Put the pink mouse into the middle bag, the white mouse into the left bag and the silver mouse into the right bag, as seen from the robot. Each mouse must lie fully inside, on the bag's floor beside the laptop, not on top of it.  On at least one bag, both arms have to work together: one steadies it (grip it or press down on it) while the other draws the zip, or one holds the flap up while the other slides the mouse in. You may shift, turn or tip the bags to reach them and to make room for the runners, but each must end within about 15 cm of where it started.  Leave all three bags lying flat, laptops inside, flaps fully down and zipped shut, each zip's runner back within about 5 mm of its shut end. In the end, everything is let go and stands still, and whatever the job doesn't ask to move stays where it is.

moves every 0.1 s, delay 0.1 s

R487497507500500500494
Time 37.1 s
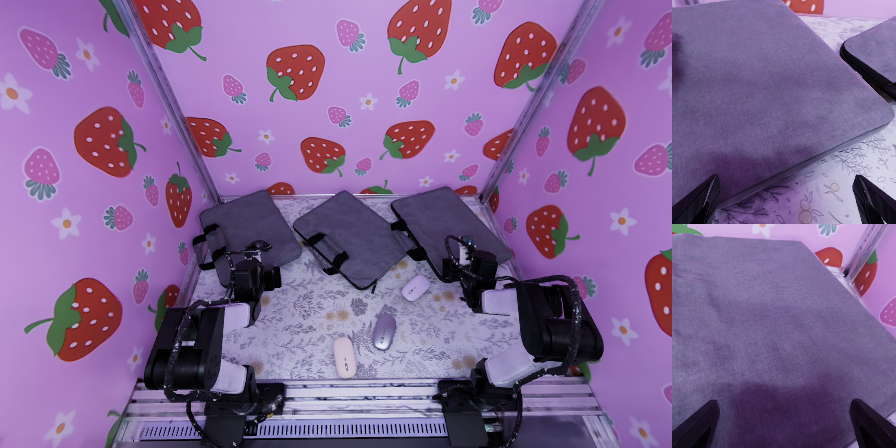C550 R599704385513550586598482496094 L433705377494554584600499507094

R474494514500500500494
R463490520500500500491
R477490518501502501494
R481492518501505501488
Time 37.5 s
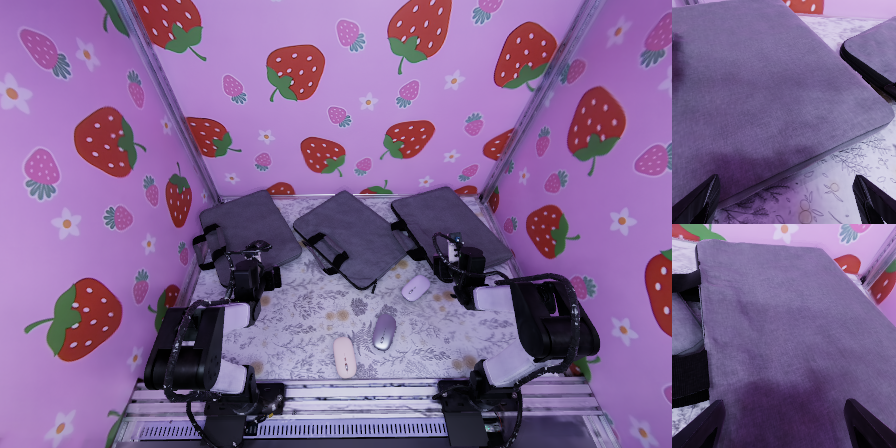C550 R587702390508550587598481502083 L433705377494554584600499507094

R479495517500506501489
R470494521500505501493
R477492517501504501500
R480494516497501502492
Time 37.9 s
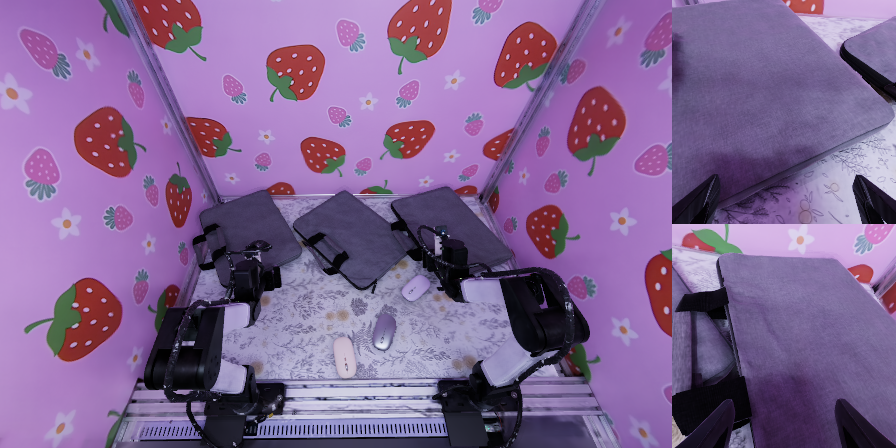C550 R577700395508550586598481502072 L433705377494554584600499507094

R478497516492497504494
R469500518488491505489
R462503516485486507492
R462509511483484507488
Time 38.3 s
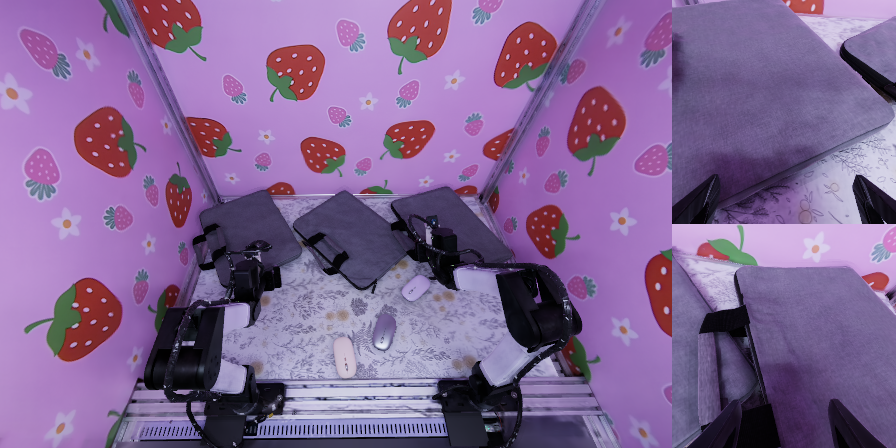C550 R571697401502555583598484508058 L433705377494554584600499507094

R465513506483485507493
R469513504485487506500
R477511500489490504500
R480508500490491504494
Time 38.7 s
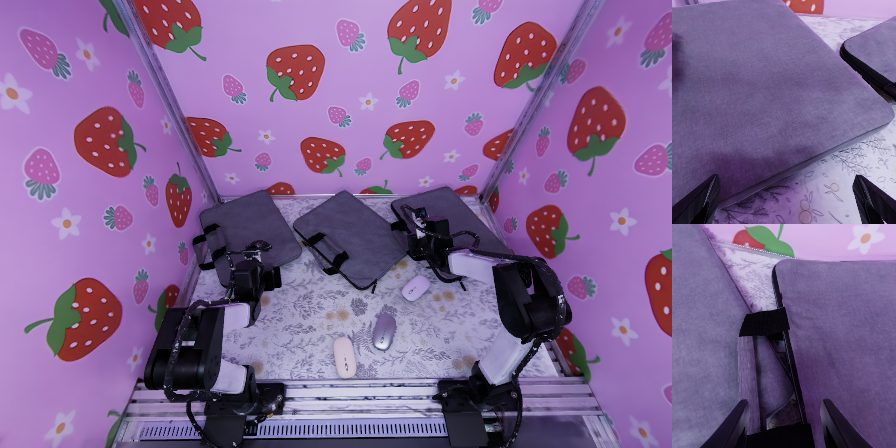C550 R563699404489565575597491522052 L433705377494554584600499507094

R482505501492492504494
R483502505493493504500
R484502505495493503500
R484502504495493503500
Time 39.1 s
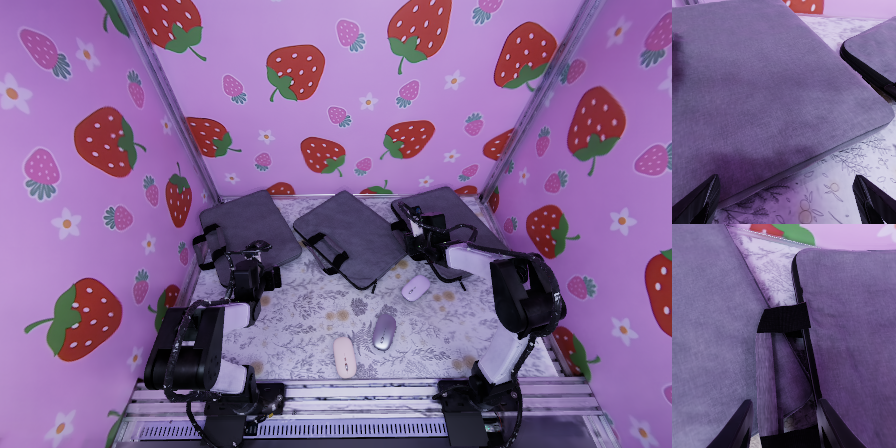C550 R559700404484570570596496527046 L433705377494554584600499507094

R484503503495493502500
R484502504495493502500
R486501503496494502500
R490500502497495502500
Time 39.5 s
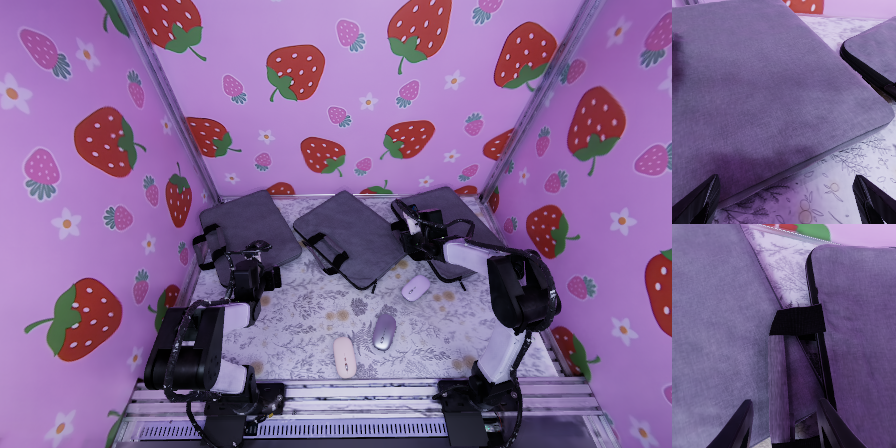C550 R556701405479572566595498531046 L433705377494554584600499507094

R493501501498496501500
R494500502499497501500
R494499503
R495499504
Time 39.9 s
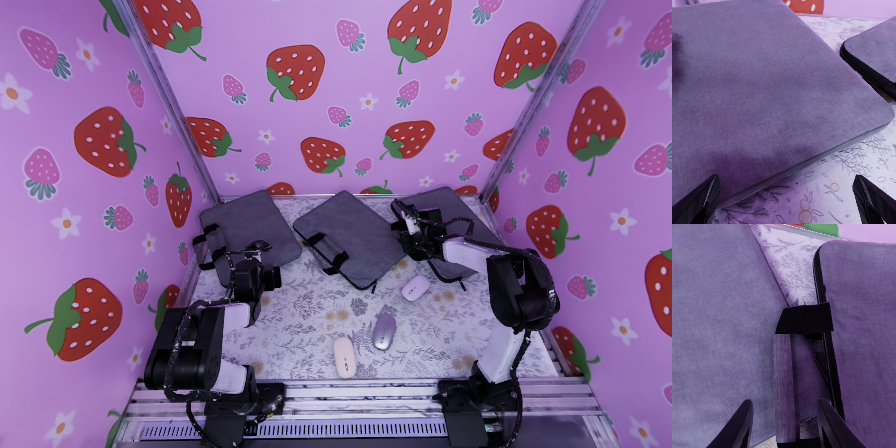C550 R555701405478573564594499533046 L433705377494554584600499507094

R496499503
R497499501
R498500500
hold
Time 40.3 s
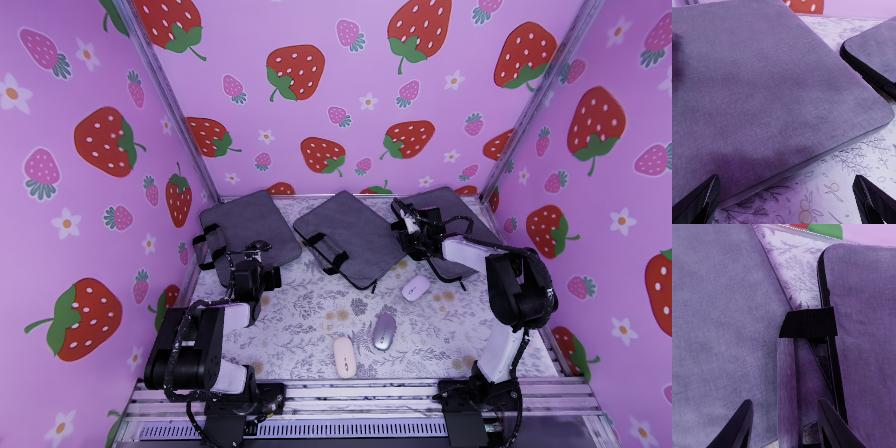C550 R555701405477573564594500534046 L433705377494554584600499507094

hold
hold
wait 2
R499508506
R498514510
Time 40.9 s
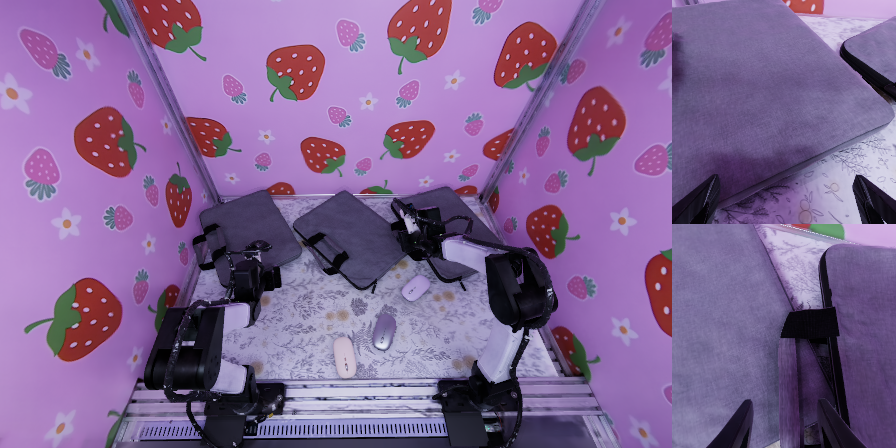C550 R554701405476573564594500535046 L433705377494554584600499507094

R498515511
R499512509
R499506508504500501500
R499503508505500501500
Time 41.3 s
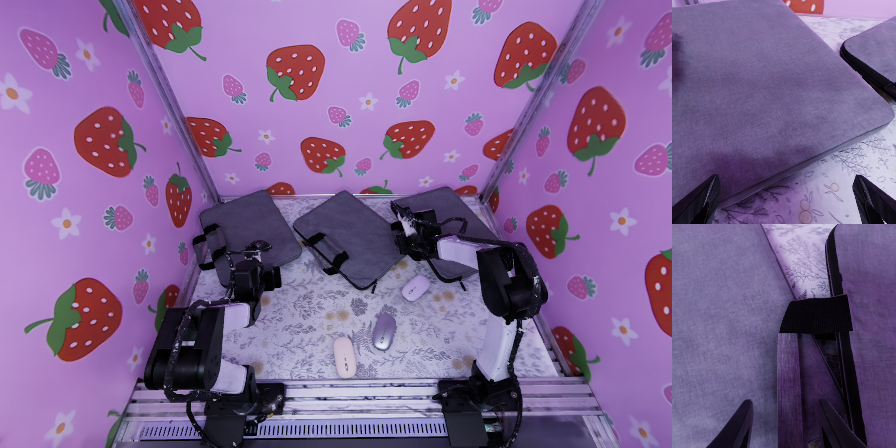C550 R554708407477575562594500535046 L433705377494554584600499507094

R499505506504500501500
R500508504
R501510502
R501511500
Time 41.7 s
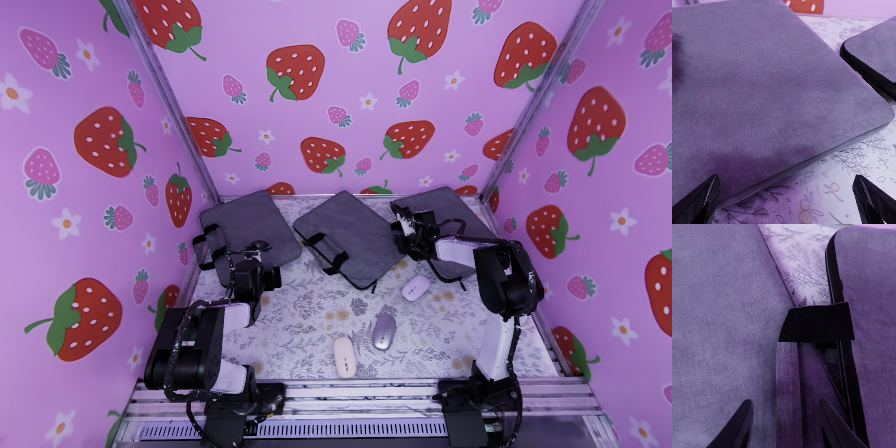C550 R553709409476574563594500535046 L433705377494554584600499507094

R501511499
R502510498
R502509497
R502507497
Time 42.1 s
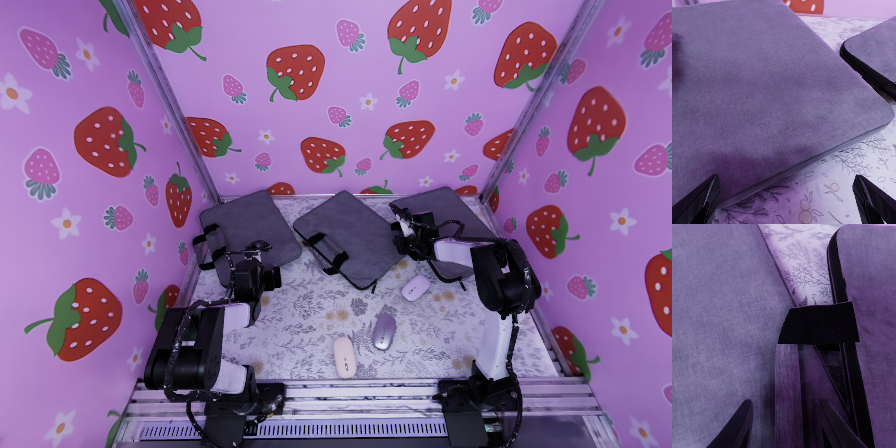C550 R553711409476573564594500535046 L433705377494554584600499507094

R502505497
R502506497
R502505497
R502504498
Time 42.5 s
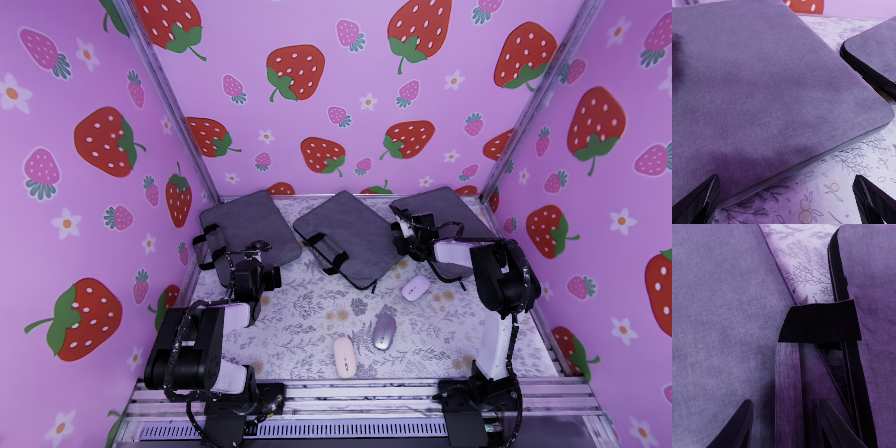C550 R553711409476572565594500535046 L433705377494554584600499507094

R502504497
R501504497
R501504497
R501504497
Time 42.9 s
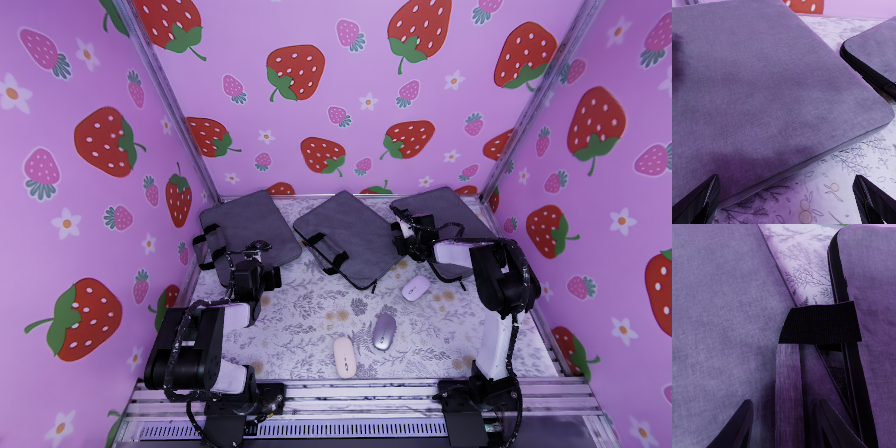C550 R553711409476572565594500535046 L433705377494554584600499507094

R502504497
R501504497
R501504497
R501503497
R501503497
R501502497
R501500497
R501500497498500499494
R501500497498500499494
R502500497499501499488
R502500498499501499488
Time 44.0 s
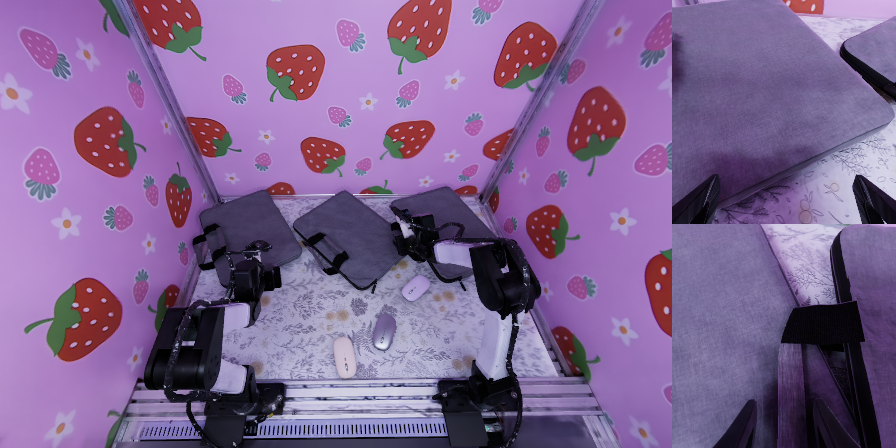C550 R553711409475572565593501536037 L433705377494554584600499507094

R503500498499501499488
R503500498499501499488
R501500497498501499488
R500500497498500500488
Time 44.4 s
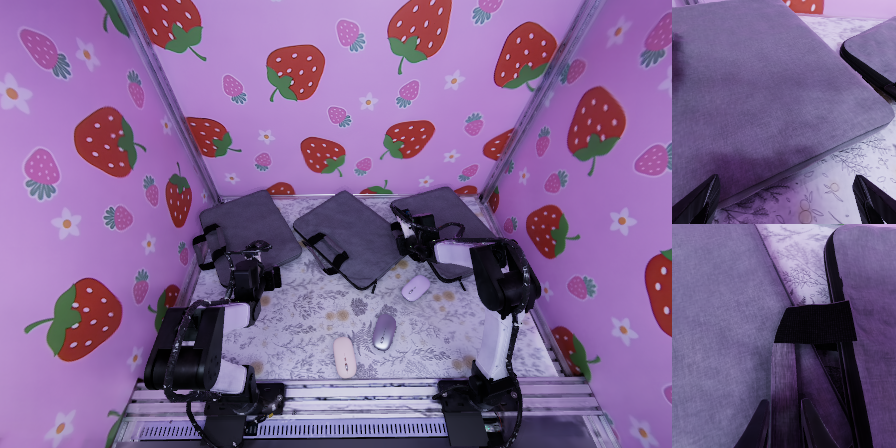C550 R554711409477572566594499534021 L433705377494554584600499507094

R499500497498500500489
R499500497499500500494
R499499498499500500494
R499495498499500500494
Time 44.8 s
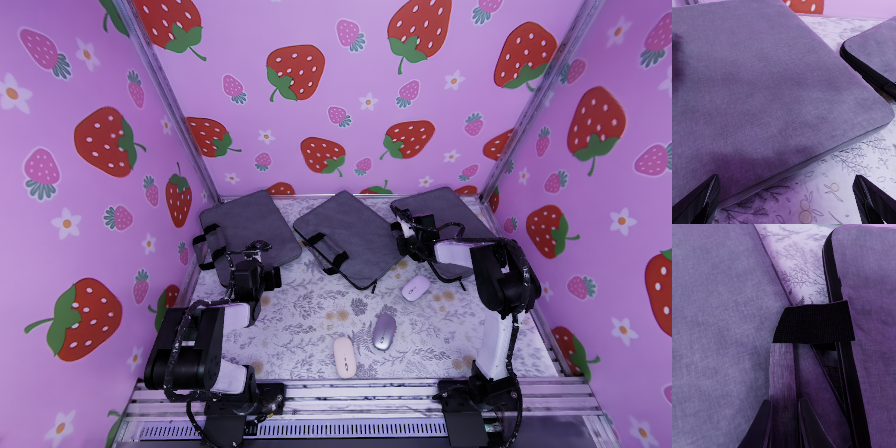C550 R554711409477572566594499534020 L433705377494554584600499507094

R500492498499500500504
R504492496 L510489500500500500494
R508492496 L521478500500500500494
R510493496 L527469501501500500488
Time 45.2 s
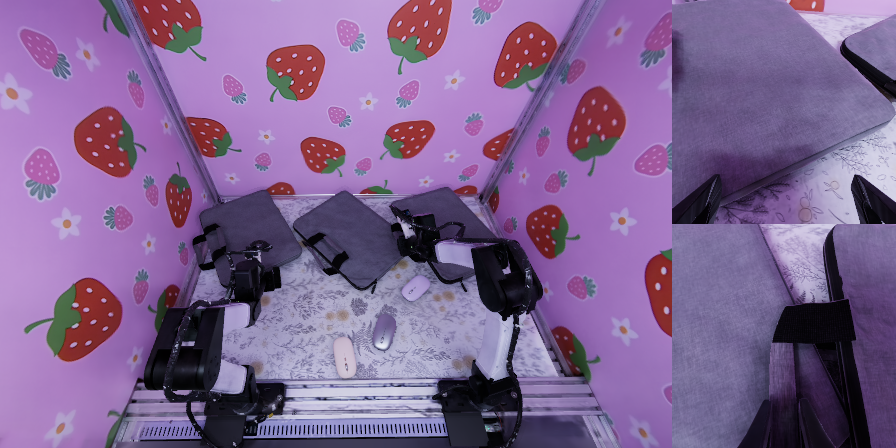C550 R554711407477574563594499535020 L436704376495556583600499506088

R512493492 L530463503502499500488
R513493488502501502500 L528467501501497500488
R514493488503502502500 L525476498499497500488
R516493486503503502500 L527481497499503500488
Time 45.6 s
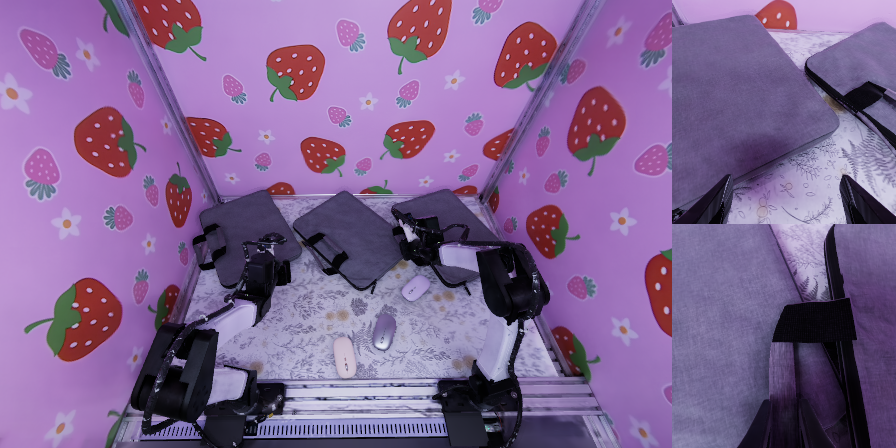C550 R556711402475575561593500538020 L448694377499553585600499502070

R517493484504504502500 L531483497501510501488
R515493490504504502500 L525486498501510500488
R515492489504504502500 L531485499503514500488
R515492489504505502500 L538484500504518500488
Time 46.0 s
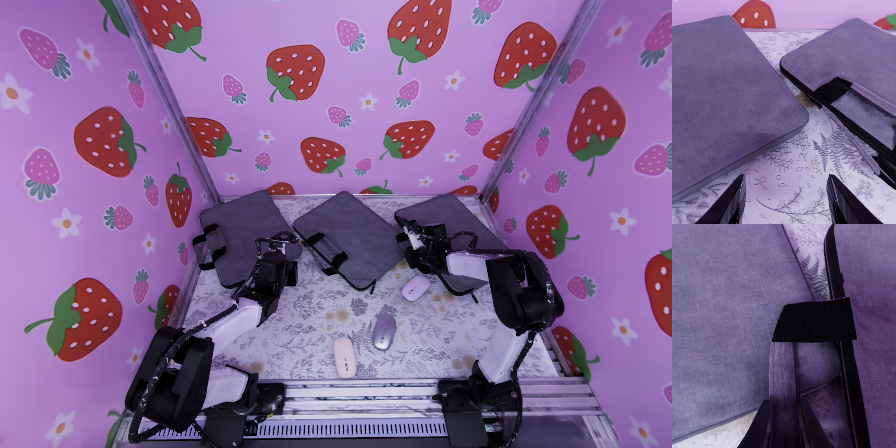C550 R559711395475576560592500539020 L455693375505555584600499495052

R514492490504505503500 L537483501504517499488
R514492488504505503500 L541482502505519499488
R515492488505505503500 L545481502506521499488
R514492491505505503500 L540484502505518499488
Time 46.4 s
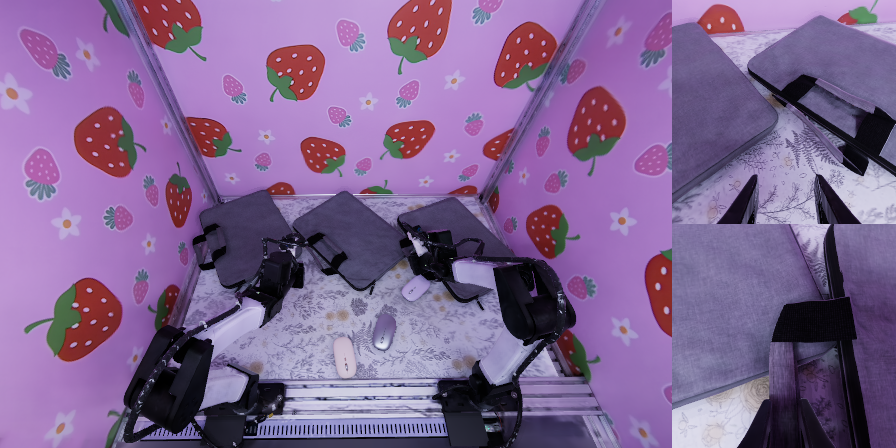C550 R561711388475576560592500539020 L466691374519554582597500477034

R513492493505505502500 L542484502505519499488
R511492498505505502500 L540484503505518498488
R510492498505505502500 L541483503506519498488
R509492502505505503500 L531484503506514498490
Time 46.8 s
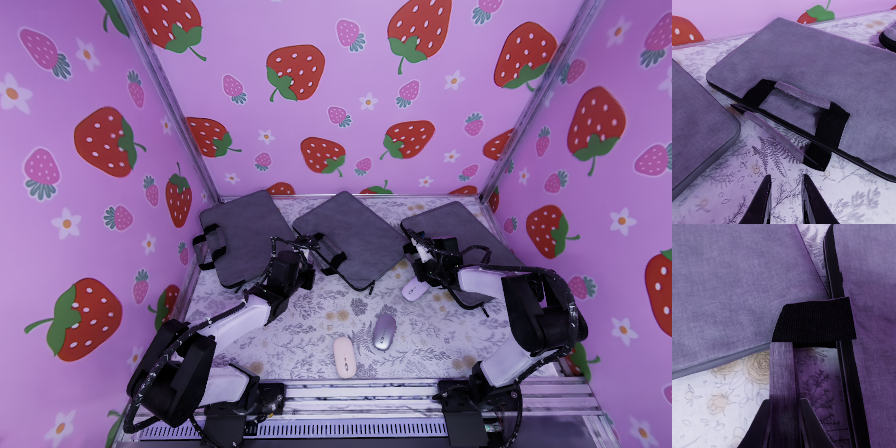C550 R563711383475576560592500539020 L476690373533554578592500461016

R508491506505505503500 L527485503505512498490
R507491509505505503500 L525485503505511498492
R507492509505505502500 L526485504505511498495
R507491509505506502500 L524485504505510498500
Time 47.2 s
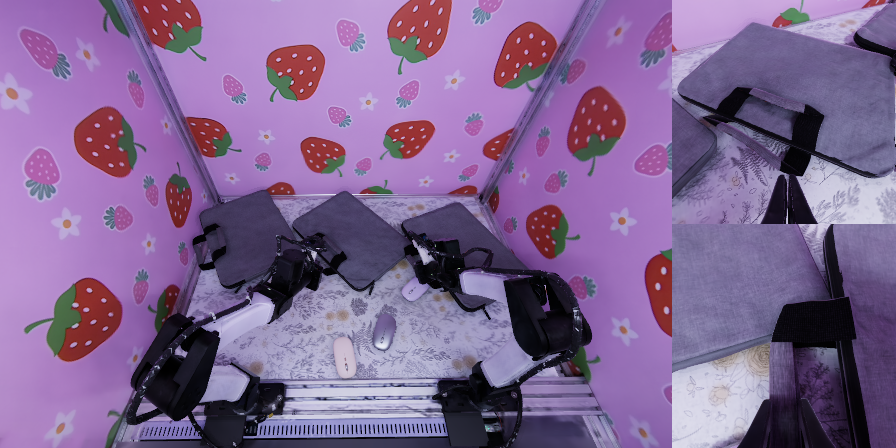C550 R563711382475576560592500539020 L482689372540553575588500453000

R508491510505506502500 L522485504505509498500
R506492509505505503500 L520485504505508497500
R506492509504505502500 L519486504505508497500
R506492509504505501500 L519486503505508497500
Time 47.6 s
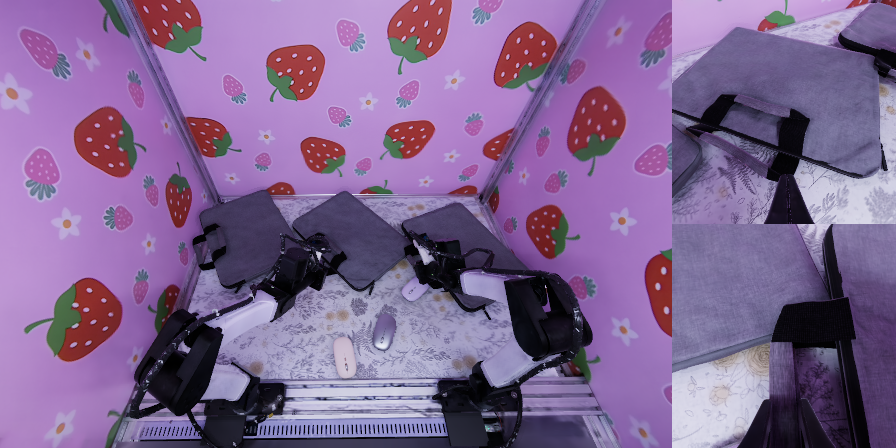C550 R564711382474575561592501538020 L486689372545552573585500448000

R505493509504504501500 L518486503505508498500
R504493508504503500500 L515485504505506498500
R502494507503502499500 L512486505504505498500
R501495506503501499500 L510487505504504498500
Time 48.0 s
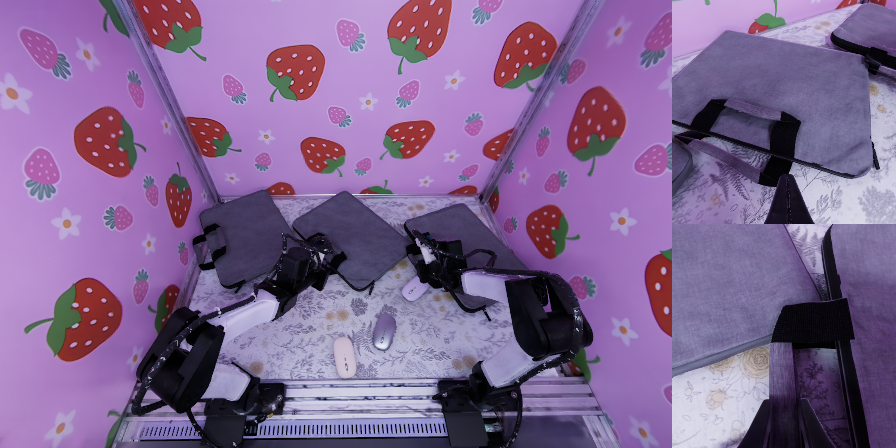C550 R565711383475574562594502535020 L488688372547552571583500445000

R501495506503500499500 L510488504504503498500
R500495505503500499500 L509489504504503498500
R500495505503499499500 L508490504503502498500
R500495505503499499500 L505492503502502498500
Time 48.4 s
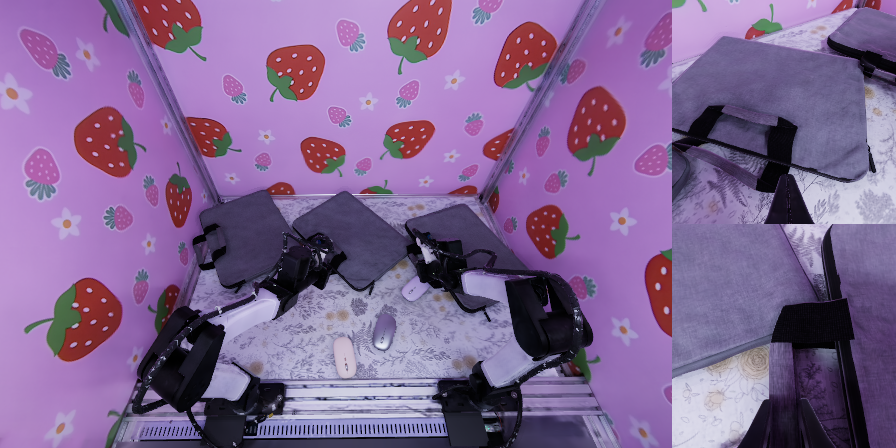C550 R565711383476574563594502534020 L489687373549550571582500443000

R499495505503499499500 L503496501
R499495505503499499500
R499495504
R499495504
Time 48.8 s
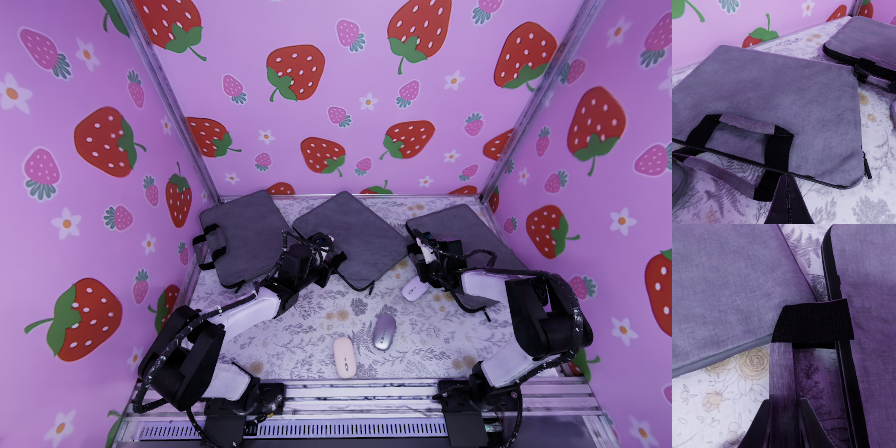C550 R565710383476574563594502533020 L490685373551548571581500442000

R498496504
R498496504
R498496503
R498497502 L499502500
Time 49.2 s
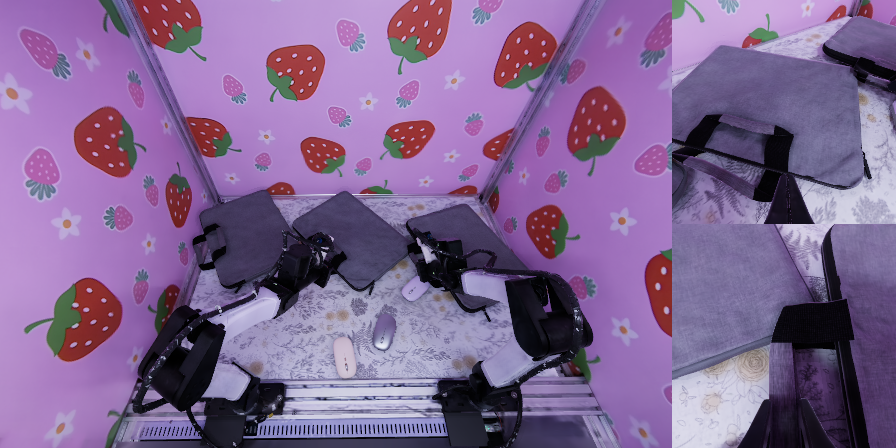C550 R566710383477573564594501533020 L490685373551548571581500442000

R498497502
R498498502
R498498501
R498498501
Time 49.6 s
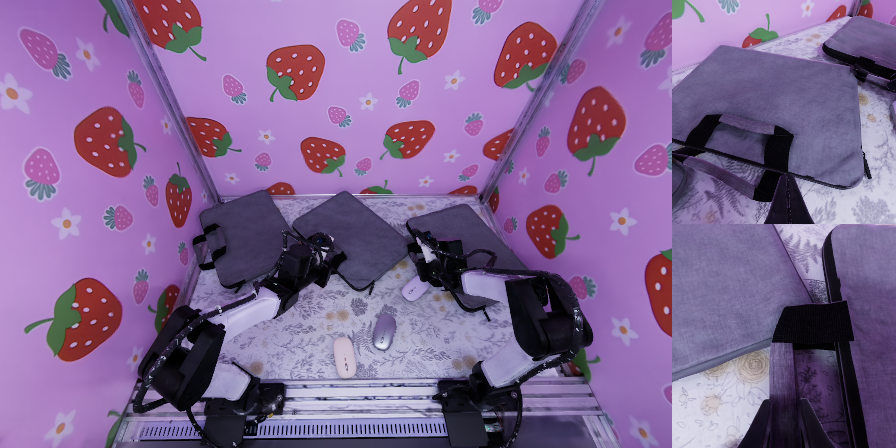C550 R565710384476573564594501534020 L490685373551548571581500442000

R498499501
R498499501
R498499501
R499499500
R498499500
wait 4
R499499500500500500522
R499499501500500500522
R499501498499500501515
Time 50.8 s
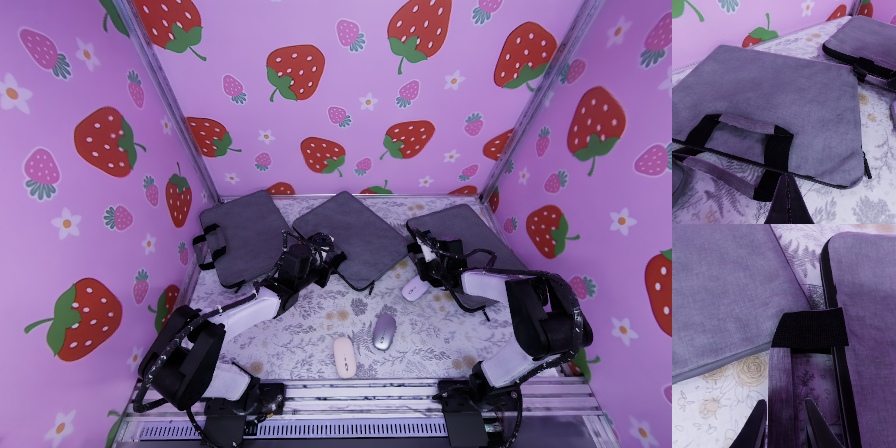C550 R566707387477570568594498533041 L490685373551548571581500442000

R499510490495499501500
R499514486493499501500
R500515486492499500500
R500499487493499500500
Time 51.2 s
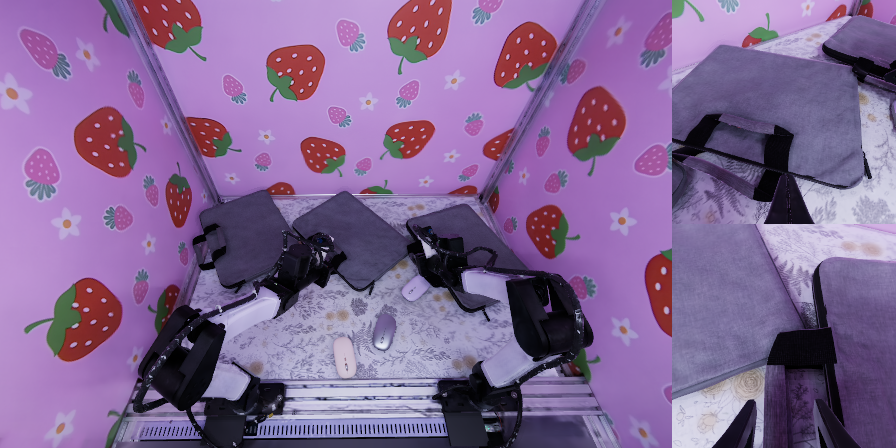C550 R566706387478569569594498533042 L490685373551548571581500442000

R500483488494499500500
R499479492496499501500
R500469497
R501469496
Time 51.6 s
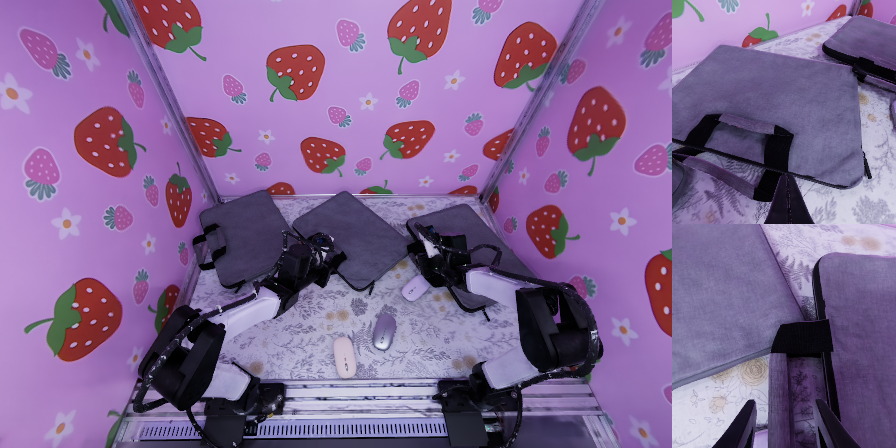C550 R566700385478571567594498533042 L490685373551548571581500442000

R511480485496499501500 L514502503501501500500
R521489477497499501500 L529503506501503500500
R528500470497499500500 L541502510502504499500
R518509474495498500500 L532492512504502498500
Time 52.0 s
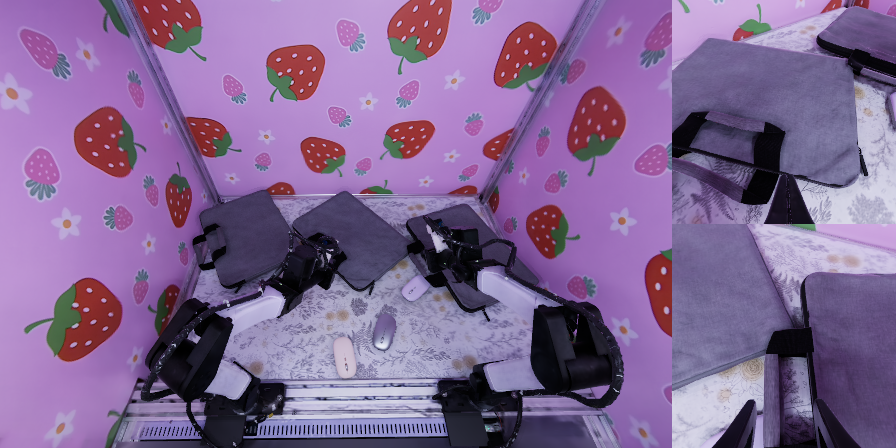C550 R572692381479570568595498531042 L497691372554552566578499437000

R516512472495497501500 L531485516506500496500
R519511471496496501500 L534485517506500496500
R527511465496497501500 L543489518505501496500
R517508475497497501500 L532490513504501497500
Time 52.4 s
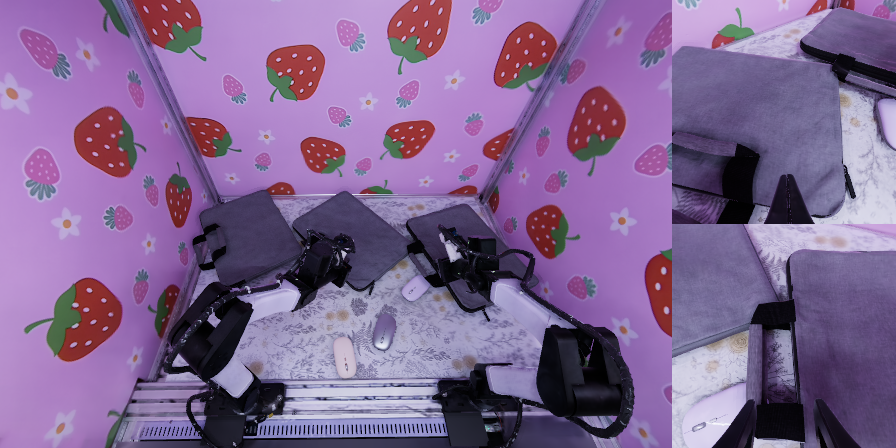C550 R581694372480571567595498530042 L509691376557550565575500434000

R514508475497495501500 L530491513504500497500
R516510472497495502500 L533490515505500497500
R523512465497496502500 L543492517505501497500
R514509473497495502500 L532492513504501497500
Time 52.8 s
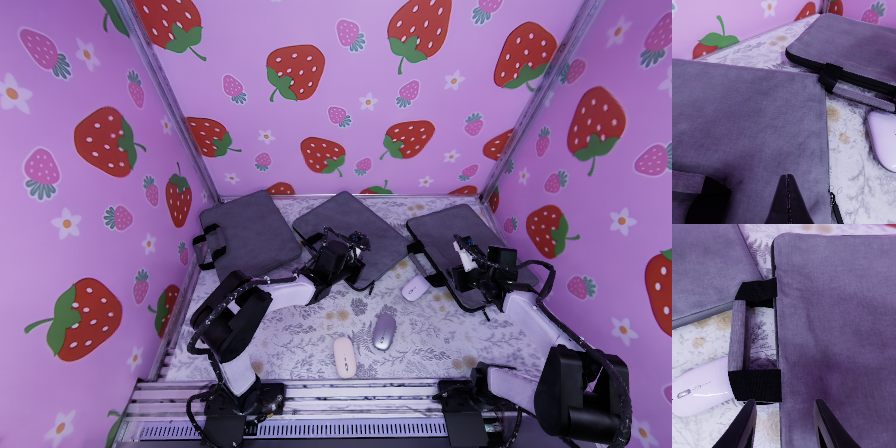C550 R590695365482571568596498528042 L519692379560548564573500431000

R511509473497493502500 L531492512504501497500
R513510471497493503500 L534491514504501497500
R520511465497495503500 L544493516504502496500
R510509473497494503500 L534493511503501497500
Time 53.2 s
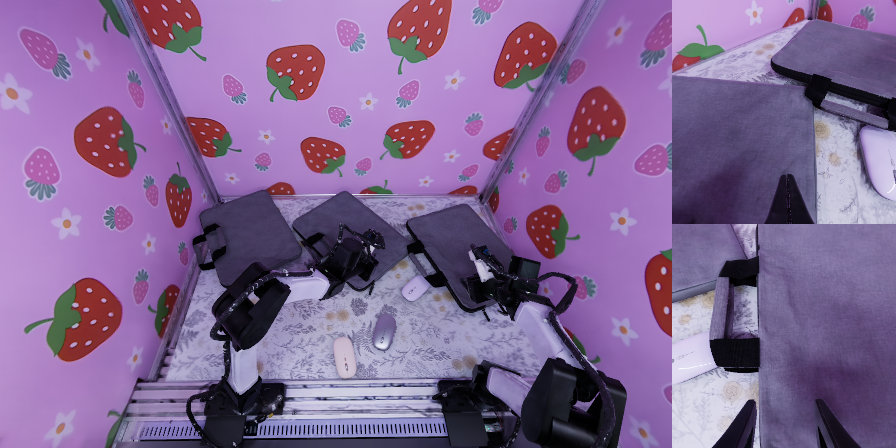C550 R599695358483572568596497527042 L530692382564546562570500428000

R504511475497493504500 L532495510503501497500
R504514475497494505500 L534494512503501497500
R511516470497498505500 L543495515503502497500
R504513477498497504500 L532496510
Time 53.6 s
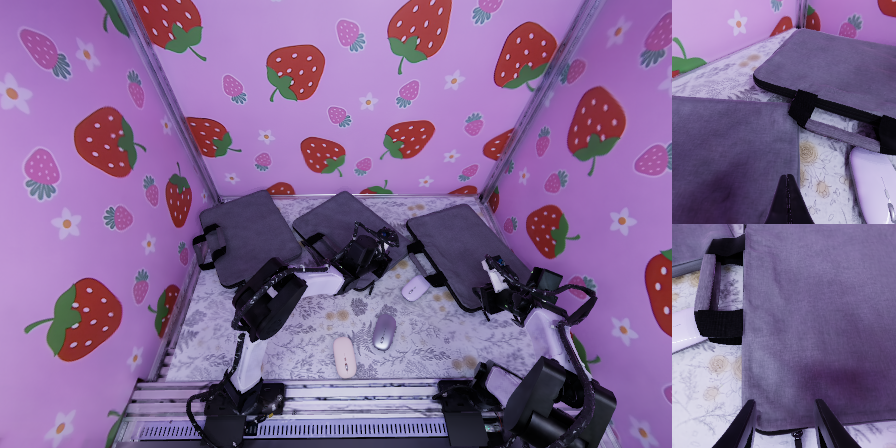C550 R606698350484573567596497527042 L541692385567543561567500426000

R498515482497499504496 L532499508501501499500
R496517484497502504500 L533501509501502500500
R499520483497506505500 L540502511501502499500
R501516487497506504500 L531504507
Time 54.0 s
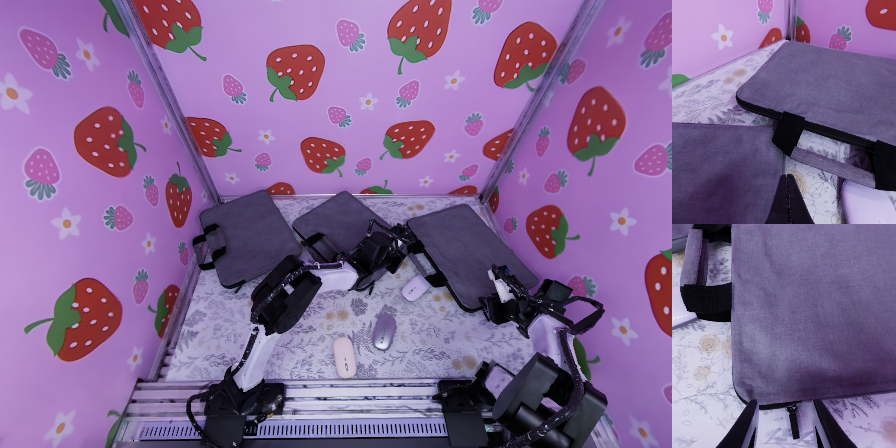C550 R607702345485574565597498524038 L553692388570540559564500424000

R503514491498506503495 L525505504500502501500
R504512493498506502495 L522504504
R505513492498507502500 L522502506500501500500
R504512493498507502500 L520503504
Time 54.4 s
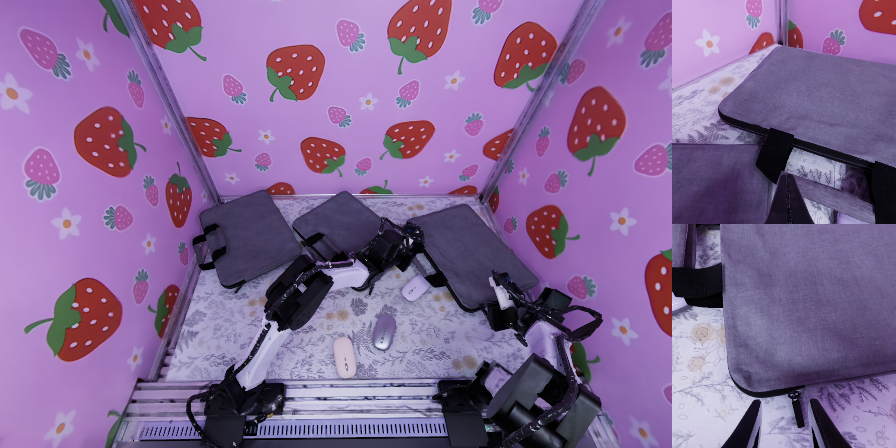C550 R608706342488575565598499519034 L560693390572539558563500422000

R504510494498506502500 L517504502499501501500
R503509495498506502500 L514503501
R503508495498505502500 L513502501500501501500
R503508495498505502500 L512502501
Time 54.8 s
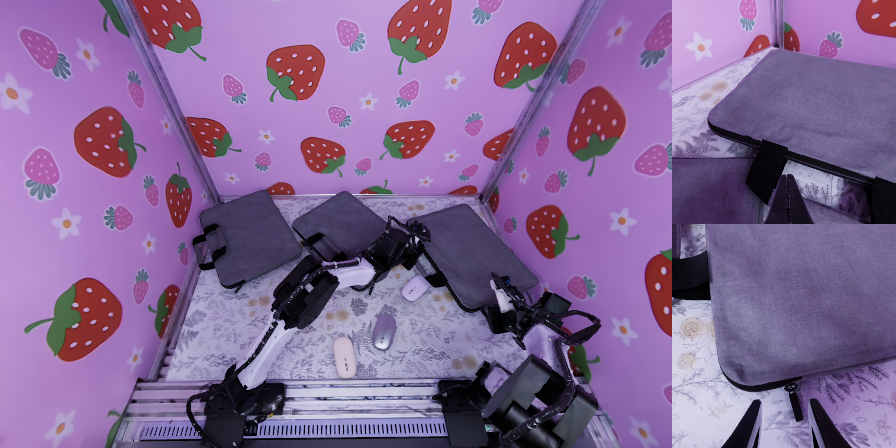C550 R609708341491576564599499515034 L564694391572539557562500422000

R503508495498505502500 L513503500
R502508495498505502500 L513503500
R501507496499504503500 L510503499
R500505497499503503500 L507502499
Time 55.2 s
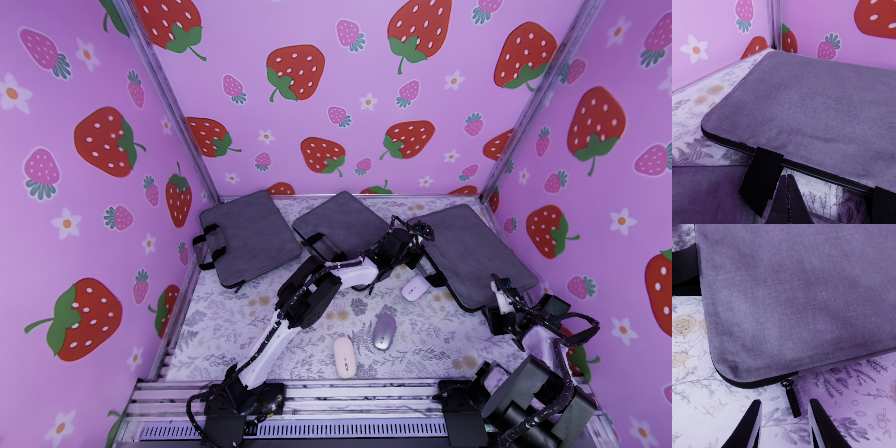C550 R610709340493577564599498512034 L567694391573538557561500421000

R500505498499502503500 L504502499
R499504498499502503500 L503501500
R499504498499502503500 L504501500
R498504498499502503500 L504501500
